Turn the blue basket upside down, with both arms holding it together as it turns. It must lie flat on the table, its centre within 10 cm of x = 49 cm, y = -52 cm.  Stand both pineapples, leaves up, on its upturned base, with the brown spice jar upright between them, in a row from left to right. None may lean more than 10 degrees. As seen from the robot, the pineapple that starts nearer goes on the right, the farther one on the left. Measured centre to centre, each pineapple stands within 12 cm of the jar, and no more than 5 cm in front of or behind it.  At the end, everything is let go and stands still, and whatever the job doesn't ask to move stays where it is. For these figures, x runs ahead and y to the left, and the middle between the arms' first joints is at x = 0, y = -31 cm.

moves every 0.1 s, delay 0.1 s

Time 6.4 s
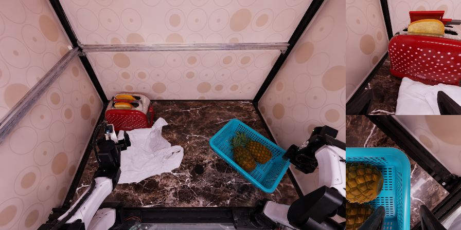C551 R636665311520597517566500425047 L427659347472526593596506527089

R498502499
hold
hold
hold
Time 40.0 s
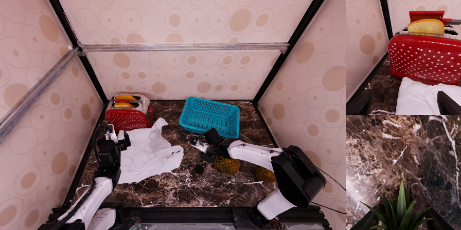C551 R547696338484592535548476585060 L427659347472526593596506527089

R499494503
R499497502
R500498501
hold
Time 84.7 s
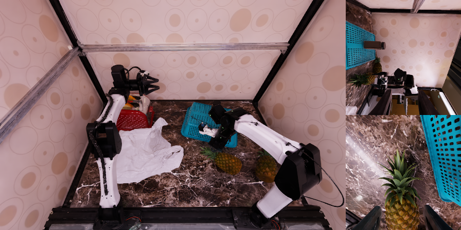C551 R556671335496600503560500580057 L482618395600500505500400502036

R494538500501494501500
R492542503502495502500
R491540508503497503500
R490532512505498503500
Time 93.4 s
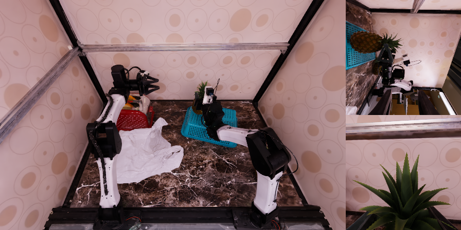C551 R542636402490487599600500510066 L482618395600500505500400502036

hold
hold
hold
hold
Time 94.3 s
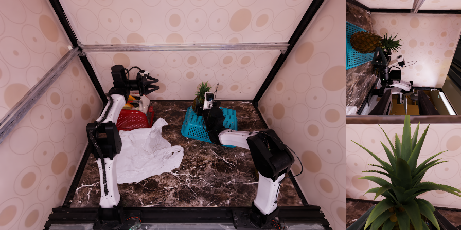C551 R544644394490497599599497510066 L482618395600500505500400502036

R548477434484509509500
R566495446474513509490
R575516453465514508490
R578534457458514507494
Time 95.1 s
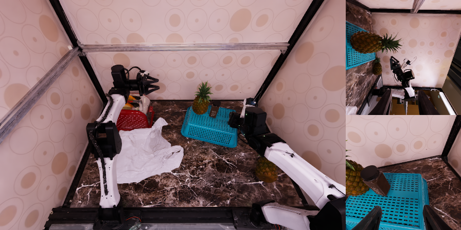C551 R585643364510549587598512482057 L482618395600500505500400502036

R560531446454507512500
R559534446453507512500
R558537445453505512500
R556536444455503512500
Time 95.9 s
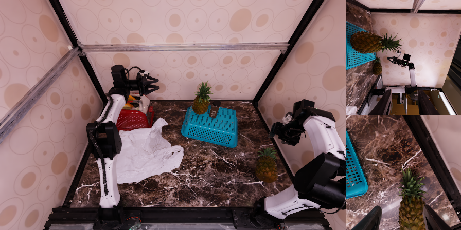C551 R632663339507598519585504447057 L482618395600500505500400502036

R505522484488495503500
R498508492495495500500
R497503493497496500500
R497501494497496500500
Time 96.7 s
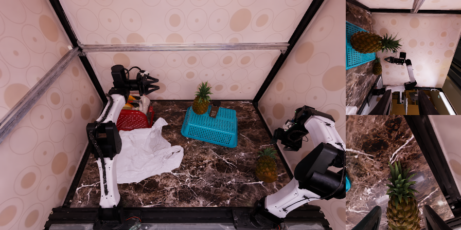C551 R636670335502600507585502448057 L482618395600500505500400502036

R498499496
R497499497
R497499498
R498499498
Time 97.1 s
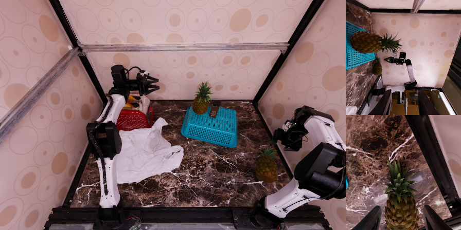C551 R636670335503600506586500450057 L482618395600500505500400502036

R499498499
hold
hold
hold
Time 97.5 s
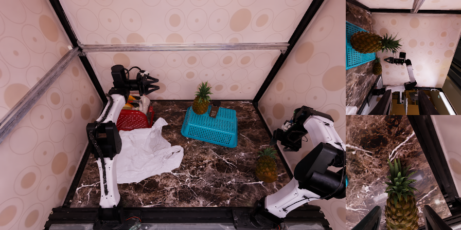C551 R635671334503600505587500450057 L482618395600500505500400502036

hold
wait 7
R499507501500499500500
R498513502
R496530504500496500500
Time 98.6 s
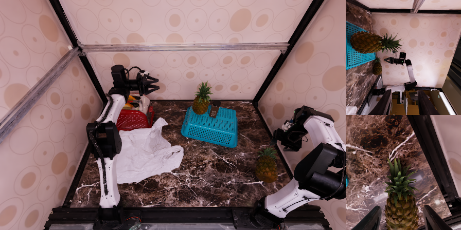C551 R635671334503600505587500450057 L482618395600500505500400502036

R496542508501494500500
R499546510502494499500
R503545513503496499500
R506540514503498499500
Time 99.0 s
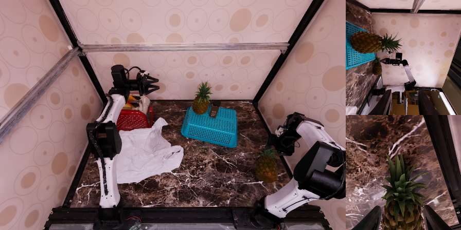C551 R632681333501600503588500453057 L482618395600500505500400502036

R506537513503498499500
R505529512
R504523509
R503517508
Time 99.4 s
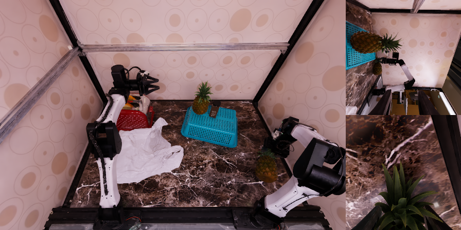C551 R633690334503600505589500454057 L482618395600500505500400502036

R502514506
R501512504499499501460
R500512502498499501460
R500512502498499501463
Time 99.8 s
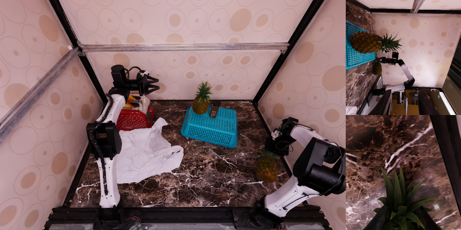C551 R634691336503600506589500454029 L482618395600500505500400502036

R500509501499499501480
R500506501499499501483
R500504499499500501483
R500503499499500501483
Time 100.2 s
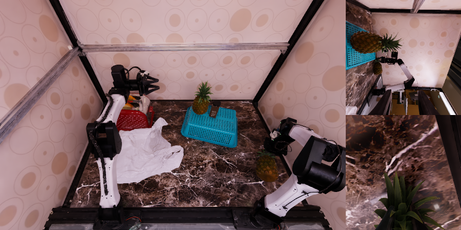C551 R634693336502600506589501455018 L482618395600500505500400502036

hold
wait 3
R501491500
R501481500
R501458503508498498490
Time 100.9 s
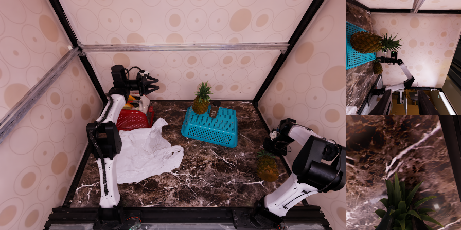C551 R633694336502600506589501455018 L482618395600500505500400502036

R501435506516497496490
R500419513527494494490
R501409521536493493490
R500414526540491493490
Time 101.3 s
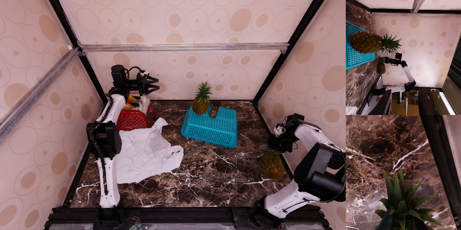C551 R634679338506598519591502460018 L482618395600500505500400502036

R499422530542490494490
R498428532543489494490
R497430533544489493490
R497427535546488492490
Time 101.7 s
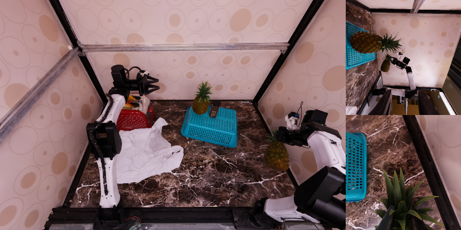C551 R635659344509584553595509469018 L482618395600500505500400502036

R497422537548488491490
R496416540549487490490
R494412541550487489490
R488409544552487489490
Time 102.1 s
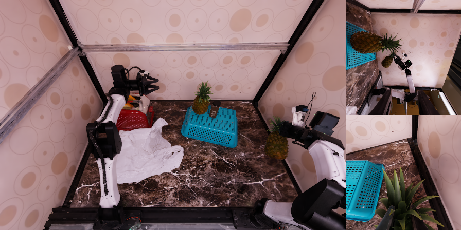C551 R634646353507559580598512482018 L482618395600500505500400502036

R483406544553488489490
R472407550553488489490
R460411556553487489490
R449429557544489491490
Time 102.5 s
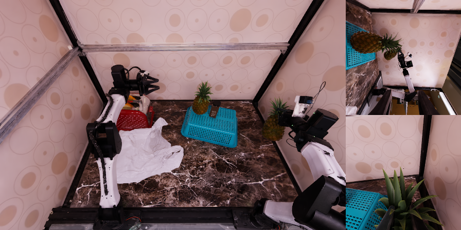C551 R631631368502523597600508496018 L482618395600500505500400502036

R444442553535494494490
R440447543526499496490
R439446537522502497490
R437446523519504498490
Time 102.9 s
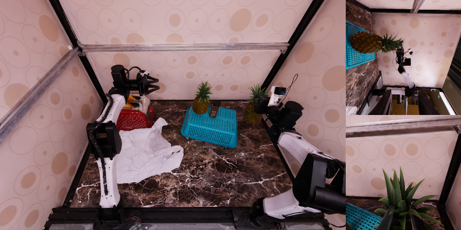C551 R610628387490504599599503510018 L482618395600500505500400502036

R436452513517505499490
R450474504514506500490
R465490501513507501490
R488495499512507501490
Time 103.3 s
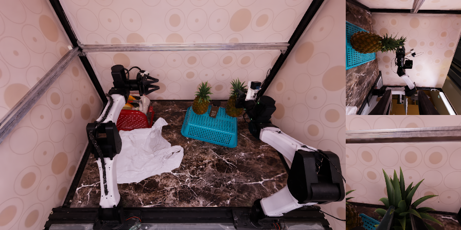C551 R586626393488498599599500512018 L482618395600500505500400502036

R500497497511506502490
R504483496512504502490
R503471495514503502490
R501466494513502502490
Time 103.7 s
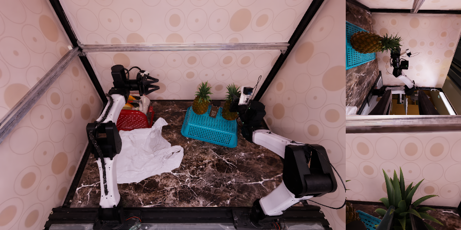C551 R585634394493499600600499507018 L482618395600500505500400502036

R500469494512501502490
R499472494511500502490
R498473494510500502490
R498475495509500502490
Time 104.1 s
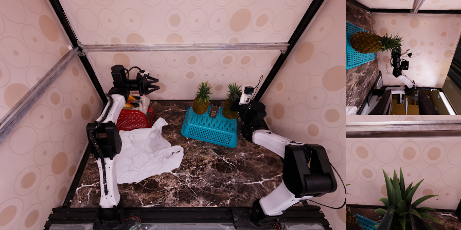C551 R585632394494496600600499506018 L482618395600500505500400502036

R498478495508500502490
R499482496506500501490
R500487496504500501490
R500491497
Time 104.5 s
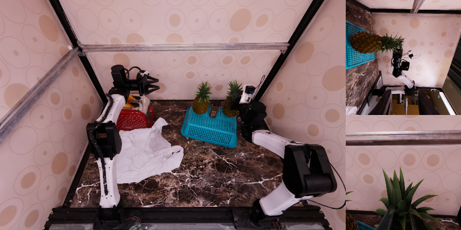C551 R585628394494490599600499506018 L482618395600500505500400502036

R500495498
hold
R500502500
R500503501
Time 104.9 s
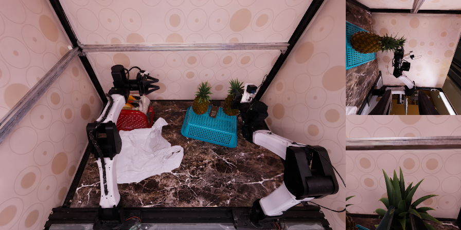C551 R585625393494487599600500506018 L482618395600500505500400502036

R500503501
R500503501
R500503500
R500503501
R500503501
R500503501
R500502500
R500502500
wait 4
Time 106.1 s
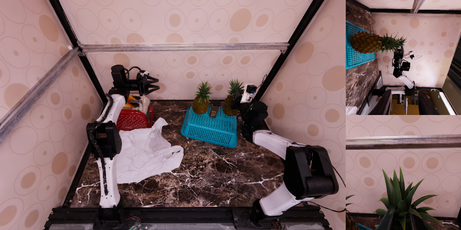C551 R585626393494488599600500506018 L482618395600500505500400502036

hold
R499503500
R498506500
R496513500
R494518500
R495519501
R497520503
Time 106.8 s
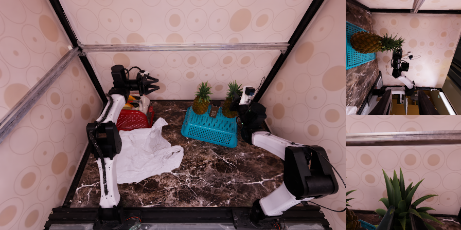C551 R584629392494489599600500506018 L482618395600500505500400502036

R499518504
R500514504
R500509503
R500506503
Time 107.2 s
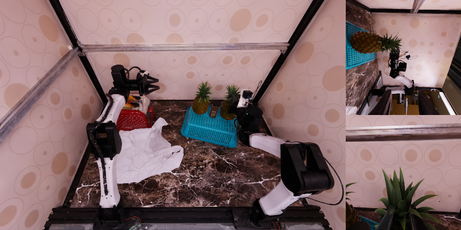C551 R583633392494490599600500506018 L482618395600500505500400502036

R500505503502500500540
R500506503501500500540
R500508503500500500539
R500511504499500500511
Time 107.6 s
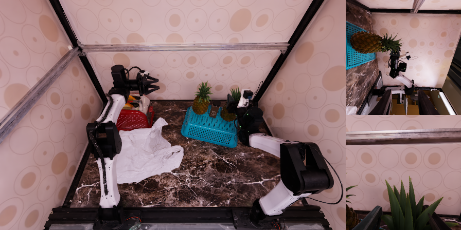C551 R583632392494486599600500506058 L482618395600500505500400502036

R500512504498500500506
R500510503
R500505501
hold
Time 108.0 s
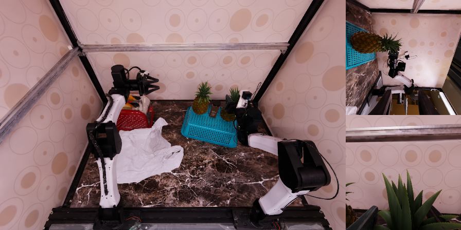C551 R583634393494487599600500506066 L482618395600500505500400502036

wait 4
R500500493
R501499487
R502496470
R503485455
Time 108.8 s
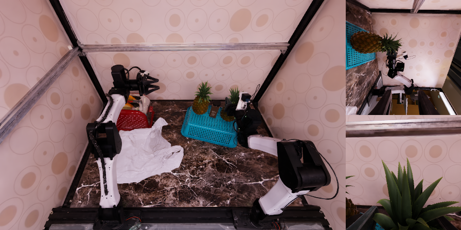C551 R583639391494491599600500506066 L482618395600500505500400502036

R503474443504500500500
R503471441504500500500
R503479447
R502489454498500500500
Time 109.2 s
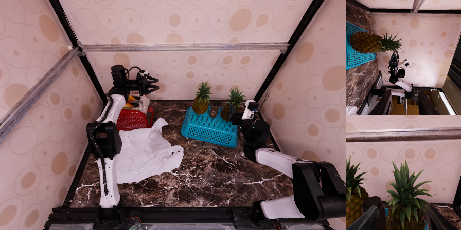C551 R584634373494488599600500506066 L482618395600500505500400502036

R501499468496501499500
R501502478495501499500
R501505489495501499500
R501506495496501499500
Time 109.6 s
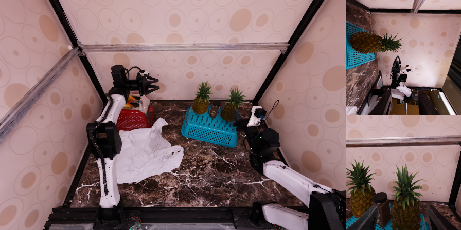C551 R585631362494488599600500507066 L482618395600500505500400502036

R501504498497500499500
R500501498
R500500498
R500499498
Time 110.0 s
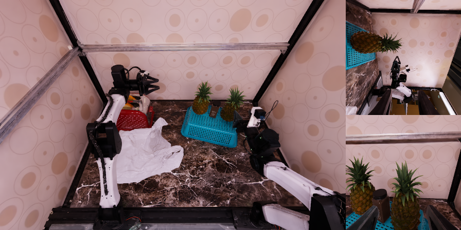C551 R585632362494491599600500506066 L482618395600500505500400502036

R500498498
R500497498
R500498499
hold
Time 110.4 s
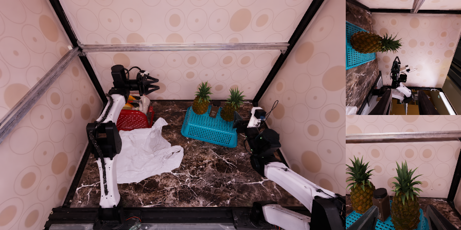C551 R585632361494491599600500506066 L482618395600500505500400502036

hold
hold
hold
hold
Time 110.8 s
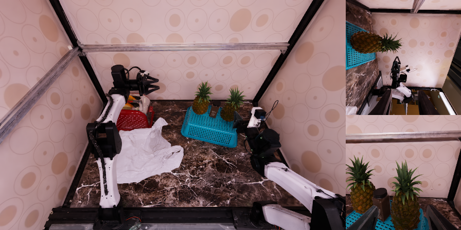C551 R585632361494491599600500506066 L482618395600500505500400502036

hold
hold
hold
hold
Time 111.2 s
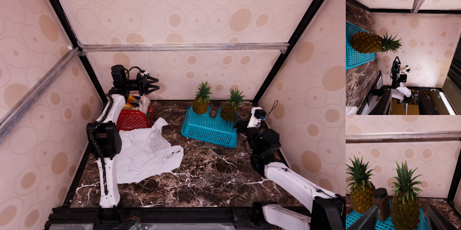C551 R585632361494491599600500506066 L482618395600500505500400502036

hold
hold
hold
hold
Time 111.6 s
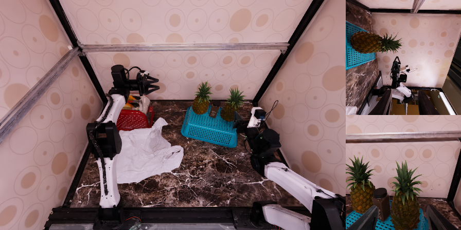C551 R585632361494491599600500506066 L482618395600500505500400502036

done
